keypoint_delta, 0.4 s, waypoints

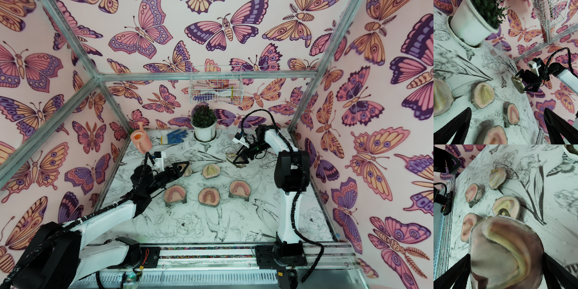R 99 680 467, -79 60 -11, 27 50 82, 89. L -165 617 381, 68 21 71, 52 -81 -26, 95. Camera 798, -1 77 64, 100 1 0

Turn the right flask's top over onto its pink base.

R490460471472431566453433495 L539488500496457488541479490
